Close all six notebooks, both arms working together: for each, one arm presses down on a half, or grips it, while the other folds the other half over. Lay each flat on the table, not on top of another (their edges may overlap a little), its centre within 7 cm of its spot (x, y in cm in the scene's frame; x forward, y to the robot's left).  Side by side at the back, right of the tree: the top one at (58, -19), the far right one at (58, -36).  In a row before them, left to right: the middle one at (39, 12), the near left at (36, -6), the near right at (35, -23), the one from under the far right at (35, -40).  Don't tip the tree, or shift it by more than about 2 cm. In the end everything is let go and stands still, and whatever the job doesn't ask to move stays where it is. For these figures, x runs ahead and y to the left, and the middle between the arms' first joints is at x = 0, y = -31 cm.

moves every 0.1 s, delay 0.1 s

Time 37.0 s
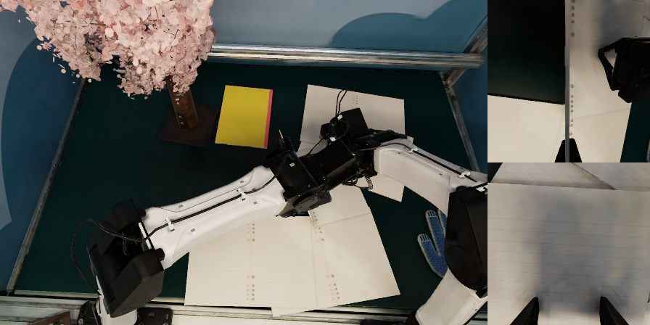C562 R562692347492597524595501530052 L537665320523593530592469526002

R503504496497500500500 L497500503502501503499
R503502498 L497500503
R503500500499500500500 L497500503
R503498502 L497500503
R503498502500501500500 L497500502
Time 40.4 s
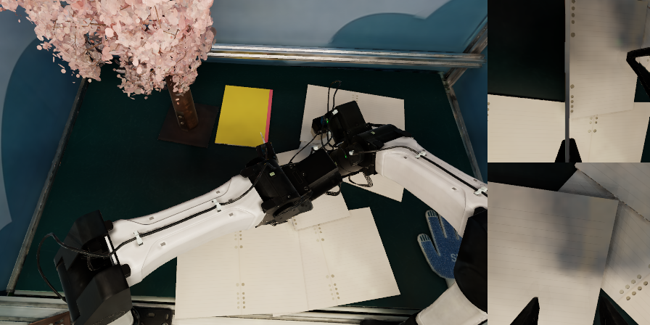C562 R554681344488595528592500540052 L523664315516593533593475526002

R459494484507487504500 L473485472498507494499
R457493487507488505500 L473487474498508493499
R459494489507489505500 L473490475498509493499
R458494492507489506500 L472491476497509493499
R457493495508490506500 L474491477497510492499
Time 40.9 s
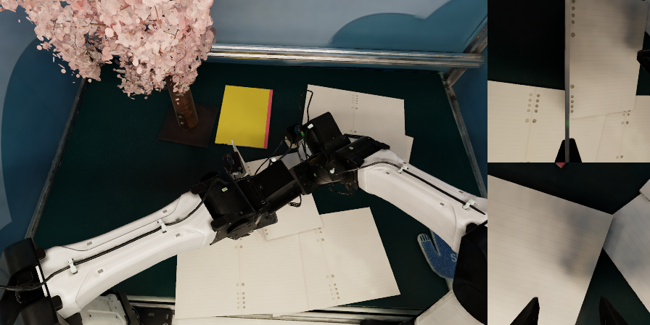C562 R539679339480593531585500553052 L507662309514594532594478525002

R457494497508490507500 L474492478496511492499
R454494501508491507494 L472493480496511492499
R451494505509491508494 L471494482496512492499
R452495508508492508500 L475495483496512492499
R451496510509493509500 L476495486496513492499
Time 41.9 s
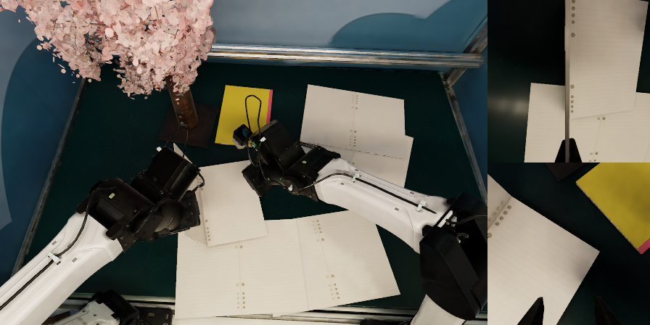C562 R506675342460582541572500570041 L471662308516595527595478521002

R457496514509496511500 L489493497502514490499
R455496516510497511500 L488493500503515489499
R463496514508497510500 L494493500503513489499
R461497514508497510494 L492492502504514490499
R460498514508497511494 L491491504505515489499
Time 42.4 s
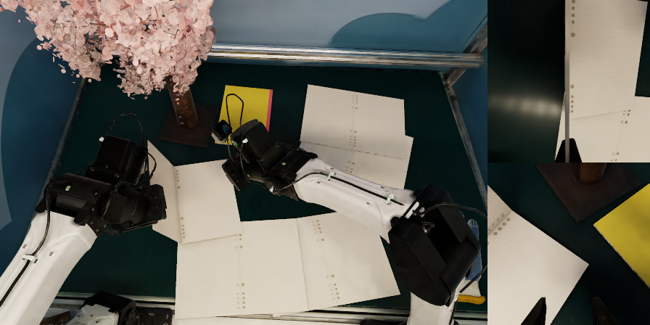C562 R495676346452575546569500572039 L458662309516595525595478520002

R464497513508498510500 L497490505505513489499
R462500511507497510500 L493490508506513490499
R460501511507497509500 L492488511507515490499
R463499512507498509500 L494486512508513489499
R462502510506498508494 L489485515509513490499
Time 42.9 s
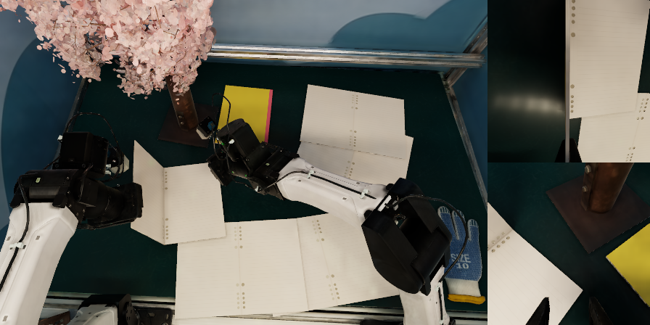C562 R482676352445567550567500574034 L445663311520596521596477517002

R461505508505498507494 L486485515509513491499
R461505509504498507500 L485485516509512491499
R460508507504497506500 L482485517509511492499
R461509506503497505500 L481486517509511492499
R461509506503497505500 L479485518510510492499
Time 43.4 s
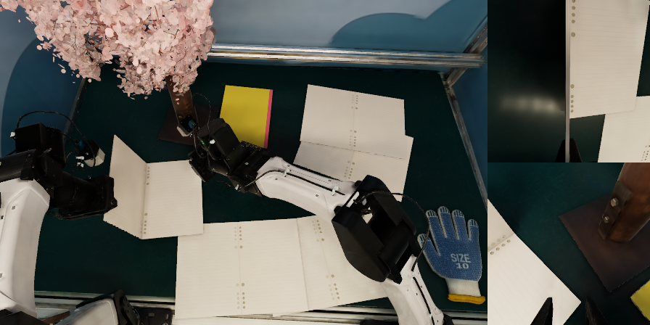C562 R471678355440562550564500576029 L433663313522595520596475513002

R460510504503497505500 L477486518510509493499
R463512502502497504500 L479486518510509494499
R470512500501498503500 L486486517510508494499
R475512499501498503500 L489487517510507495499
R479511499501499503500 L493487516510506495499
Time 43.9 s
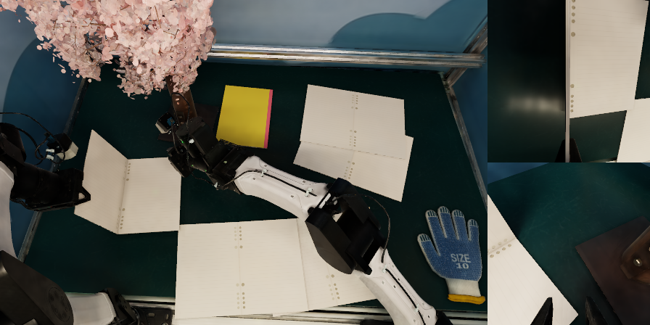C562 R456679358435557551562500579029 L418663316525595518596473510002

R480510500501499503500 L494486516510504495499
R482509499501499503495 L496487517510502495499
R485508497501499503495 L499487517510501495499
R488508497 L502487517510501495499
R490508497 L506490516510501495499
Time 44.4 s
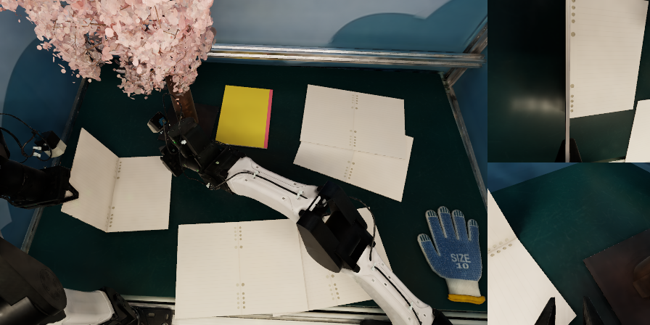C562 R452679359433554551561500580024 L412663317525595518596473510002

R492507498 L508493516510501495499
R494509497 L509496516510501495499
R494510497 L509499516510501495499
R494510497 L510498515510501495499
R494509497 L510498514510501495499
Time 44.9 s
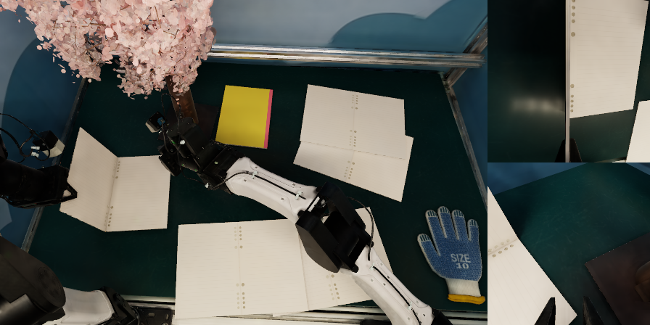C562 R451679360432553551561501580024 L411663318525595519596473510002

R495508497 L511497514509501495499
R496504498 L511496514509501495499
R497498500 L511496514509501495499
R498495502 L511496514509501495499
R499496502 L511495513508501495499
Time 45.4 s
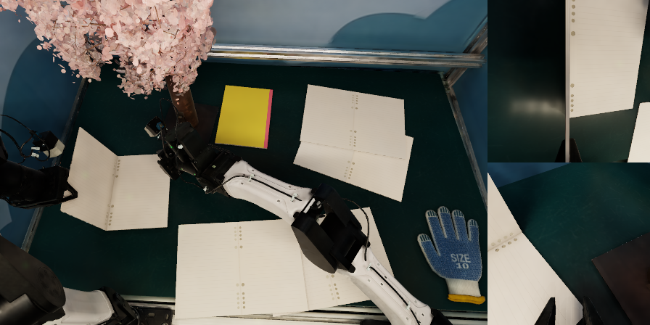C562 R450682358432553550560501580024 L411664318525595520596472510002

R500498501 L510493511507501496499
L509493509507501496499
L509493508506501496499
L509492507506501496499
L507492505505501497499
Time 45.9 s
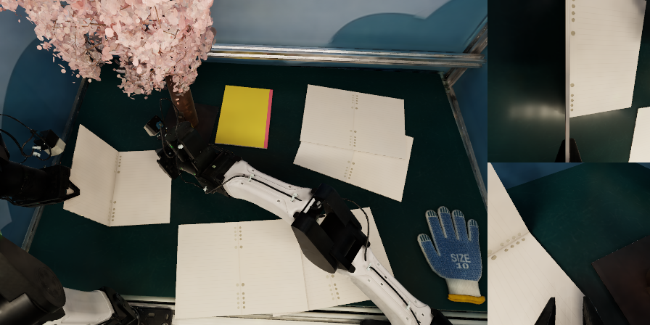C562 R449681359432552551560501580024 L412664320527593524595470509002

L505494503503501498499
L503496502
L501499501
hold
hold
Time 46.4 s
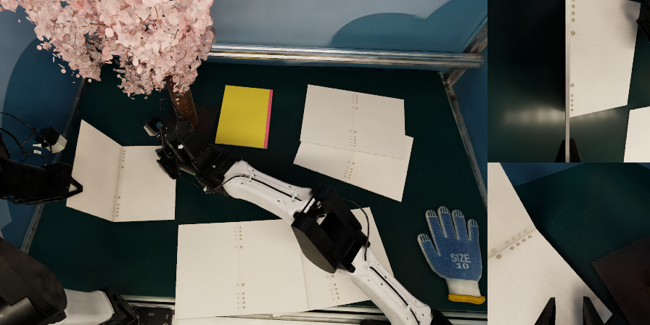C562 R449681359432552551560501580024 L414663321529592526594468507002

hold
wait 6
R500513500 L499505500
R501526500 L499510500
R501536499499500499500 L499513500
R503546498498500497500 L499516499
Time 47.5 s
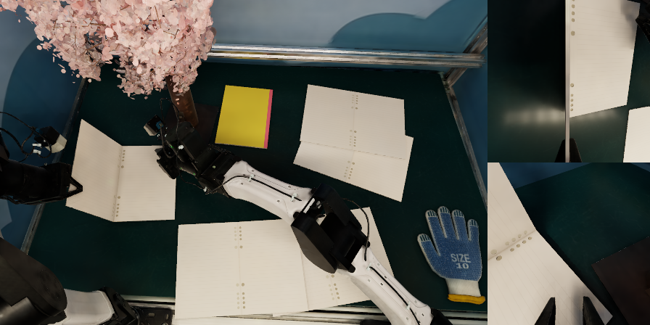C562 R449682359431551551560501580024 L414663321529592526594468507002

R507551496496500494500 L500516498
R510549493495500492500 L500515498
R508533495496499494500 L505508499499500505499
R508531494496500494500 L510503500499501510499
R508530495496500494500 L516500500498500516499
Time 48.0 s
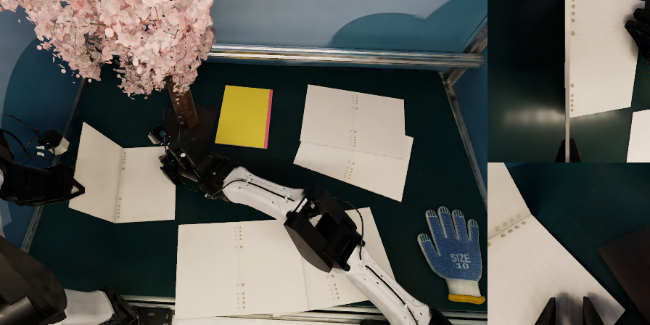C562 R450690358432553550560501580024 L414665321527593526595470508002

R507530494496499494500 L520499499498500520499
R508530494496499494500 L521501499498500522499
R507530494496499494500 L520502499498499522499
R507530493496499494500 L520504499498499522499
R508529494496500494500 L520506498497499522499
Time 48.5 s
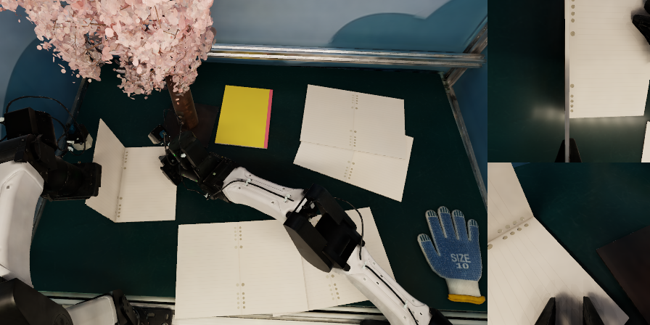C562 R449690358432553551560501580024 L423664323499597524600499507002

R508528494496500494500 L520507497498499523499
R508526495496500494500 L519507496498499522499
R507524495496500494500 L512507494499499516499
R507523495496500494500 L508507494498499514499
R506522496496500494500 L506507494498499513499
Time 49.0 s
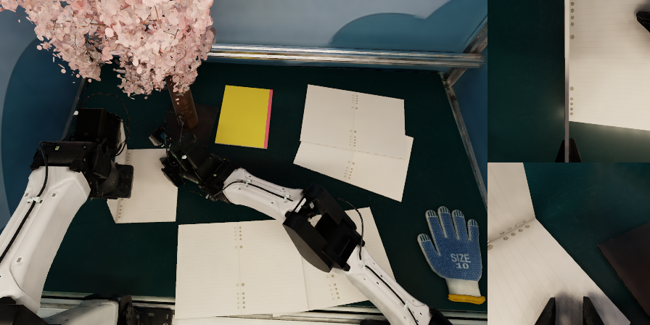C562 R450692358432553550560501580024 L431665323476594523597523506002

R507522496496500494500 L507507495498499513499
R507522496496500494500 L506508495498499512499
R507523496496500494500 L503507495498499509499
R507522496496500494500 L502507495498499509499
R506522496496500494500 L503507495498499509499
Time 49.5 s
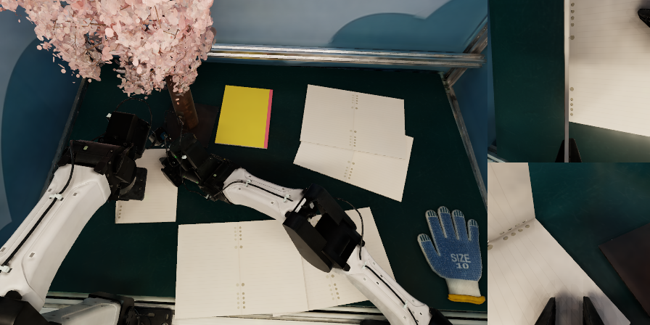C562 R450692358431553550560502580024 L434665323465591523594535506002

R507522496496500494500 L504508495498500511499
R507522496496500494500 L502508495498500509499
R506522496496500494500 L500506495498499507499
R506522495496500494500 L498505495498499504499
R506522495496500494500 L498505495498500504499
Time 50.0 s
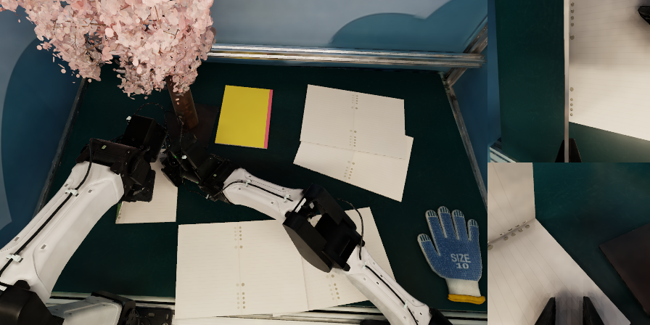C562 R450692358431553550560502580024 L436666323459588522591541506002

R507522496496500494500 L497504496499500503499
R507522496496500494500 L497504496499500503499
R506522496496500494500 L497504496499500503499
R506522495496500494500 L497504496499500503499
R506522496496500494500 L497504496
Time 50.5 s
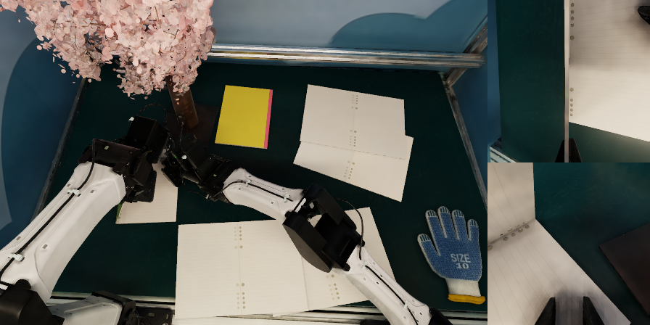C562 R450692358431553550560502580024 L437666323458588523590542506002

R506522496496500494500 L496503496
R507521496496500494500 L496503496
R503507499499500497500 L496501496
R499493501501500501500 L496498496
R498491501 L496498496
R505478502 L492495495498499504499
R512465502 L488493493498499507499
R518453502 L483490491498499510499
R518450504 L483489491498499511499
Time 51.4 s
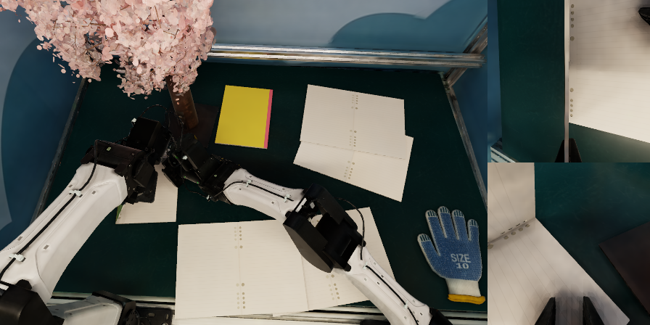C562 R451692357432554549560502580024 L437666323457587524590543506002

R523442502503493500500 L477488491499500516499
R527434499505485500500 L472487492501501521499
R521434499506486502500 L473487493501500520499
R522430501507486505508 L473487504502501521499
R522427499509485508508 L475487515503502521499
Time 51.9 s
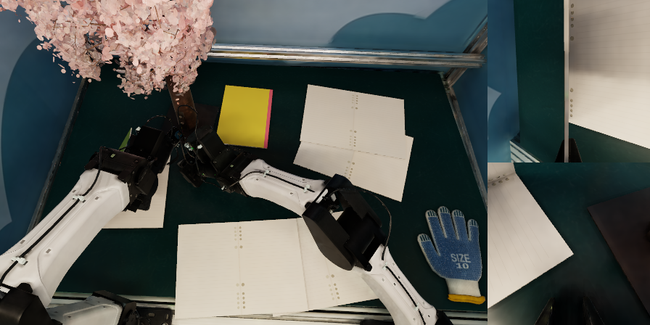C562 R464691355435565539552501585027 L432666320445580523583556502002

R513430497509488510505 L479490515503501517499
R501428503511491512500 L485492512503501513499
R489428507512494513500 L489491509504500509499
R494431505511493513500 L487491510504500510499
R508431501511491512506 L485494519503501511499
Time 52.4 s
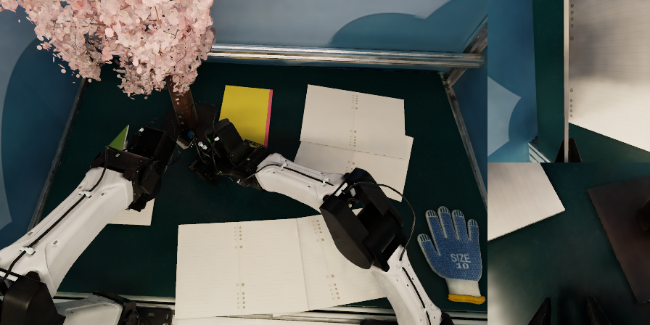C562 R471690352433568531544502590032 L428666323437574525576565500002

R522431498510489512506 L482497527503502512499
R516428503511492513500 L484497524503501510499
R501426510513494515500 L487493518504500508499
R488429510514495515500 L490489512505500507499
R497435504513493513500 L488492517504500508499
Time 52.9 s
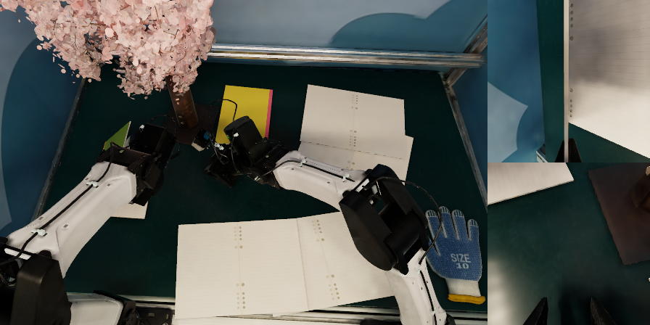C562 R481688350432569526539503592037 L426668327433570526572570496002

R512437496511491512505 L485494520503500507499
R523437491511489512505 L483496523503501507499
R527433494512489514500 L482495523503501505499
R526434494513488515505 L483492521504501505499
R523437490513488515505 L484492518504500504499
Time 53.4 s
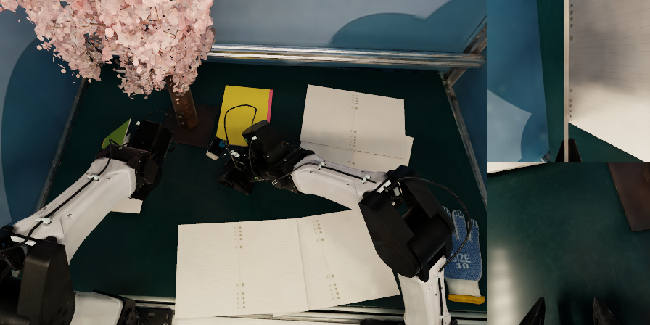C562 R494687343430569518530506595044 L423669332432568526569572493002

R521442487512487515500 L485492515504500504499
R520445484512487515505 L487492511504499503499
R521447484513487515505 L488493508504498503499
R519449484513488515500 L489494505503497503499
R509449492513490515500 L490494505503497503499
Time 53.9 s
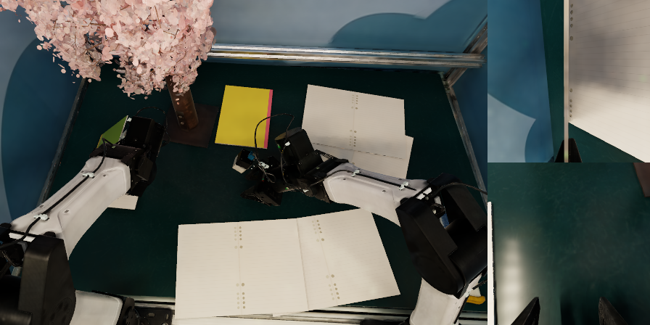C562 R508686332426567509520509598051 L421669334432568527569572493002

R505451496513493514505 L491496504503497503499
R504454499512495513505 L491498505503497503499
R506457499511497511500 L492500505503497503499
R504456502511498511500 L492500505503497503499
R502456504511498511500 L492499505504497503499
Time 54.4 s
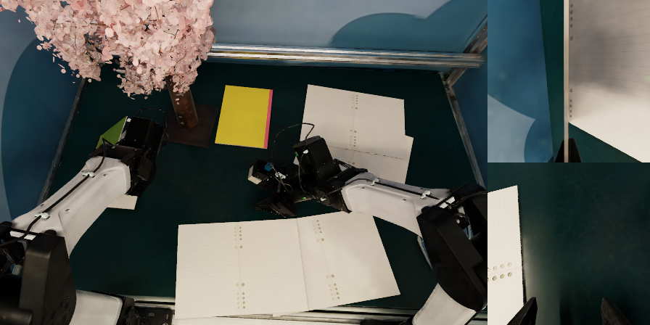C562 R514686327424565506517511598055 L421670334431568527569572493002

R500457504511498511500 L492499504504497502499
R499458505511498510500 L492499504503497502499
R498459506511498510500 L492499504503498502499
R498459506511498510500 L492499503502498502499
R499461506511498510500 L492500503502498502499
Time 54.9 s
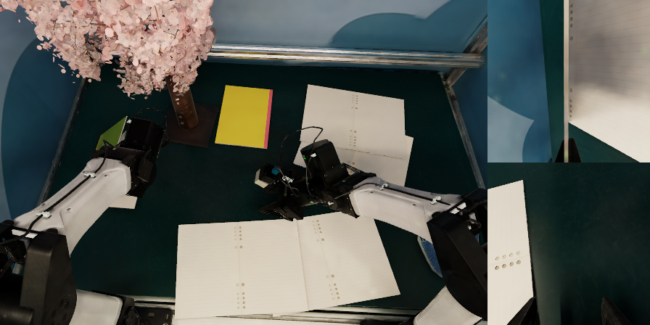C562 R517685325424565506517511598055 L420671334431567527569573494002

R497460507511498510500 L493499503502498502499
R494460508512498510500 L493499503502498502499
R492459509512498510500 L493498503501498502499
R492459510512498510500 L493498502501498502499
R491458511512498510500 L493498503501498502499
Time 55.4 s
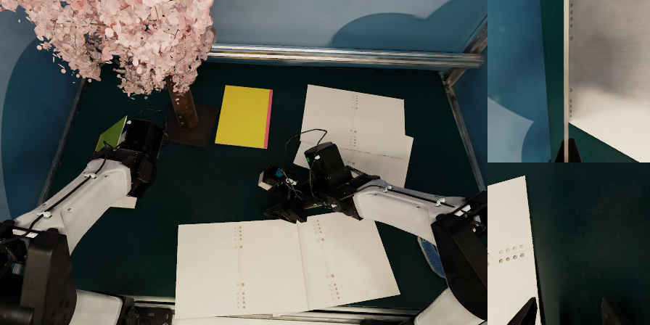C562 R518686323424565505517512598055 L420671334431567528568573494002

R491458511512498510500 L494498502501498502499
R492462510511498509500 L495497502
R494471508508498507500 L497497501
R496483506505499504500 L498497501
R497493504 L499497501
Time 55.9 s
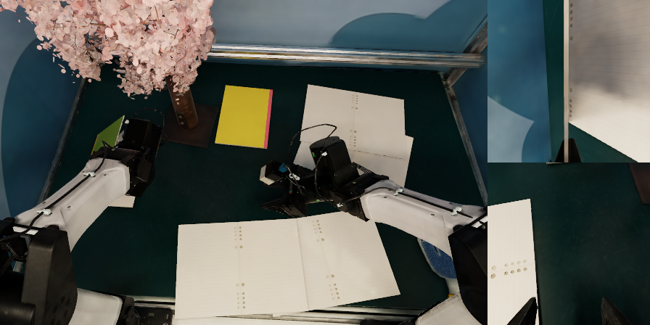C562 R517676325419558510515504599055 L419672334430566527568573496002

R498496503 L499497501
R499497502 L499497501
R499499501 L499497501
L500497501
L500497501
